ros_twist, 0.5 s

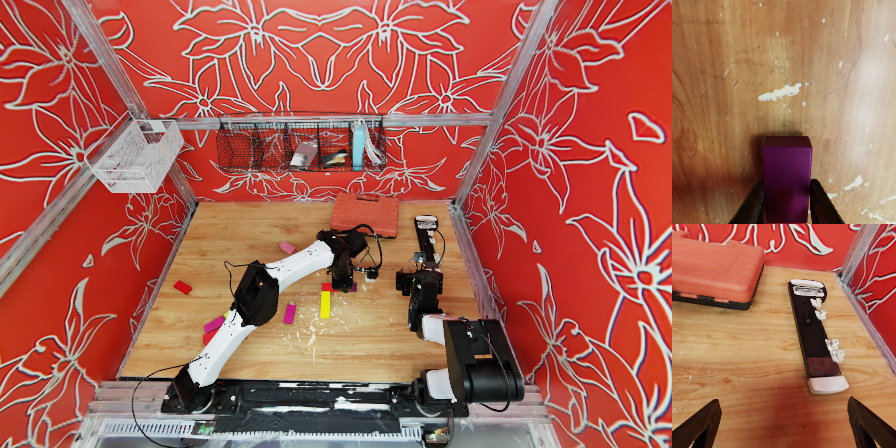R 353 -324 86, 88 -17 -44, -11 -98 15, 93. L 336 -89 21, 1 -15 -99, -100 0 -1, 31. Camera -121 -82 899, 64 3 -77, 1 -100 -2

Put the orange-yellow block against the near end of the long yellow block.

right_twist: {linear: {x: 0.000, y: 0.000, z: 0.000}, angular: {x: 0.00, y: 0.00, z: 0.00}}
right_gripper: {position: 0.093}
left_twist: {linear: {x: -0.002, y: 0.001, z: 0.042}, angular: {x: 0.00, y: 0.01, z: 0.00}}
left_gripper: {position: 0.045}
